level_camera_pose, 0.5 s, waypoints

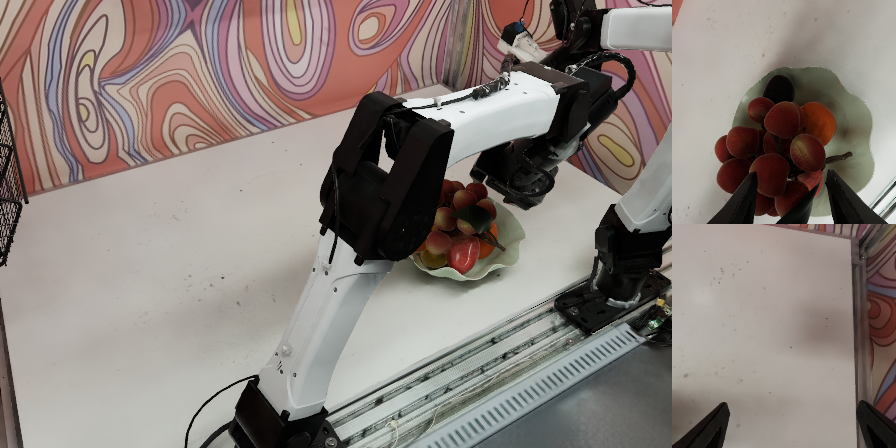R 350 492 969, -32 76 56, 79 -11 60, 94. L 238 485 667, -10 80 58, 85 37 -37, 50. Camera 659, 0 64 77, 100 -1 0
R588623492468576556579489560094 L560621417490580558585537463050

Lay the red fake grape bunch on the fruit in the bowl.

R588623492468576556579489560095 L553612396494580559582538457074
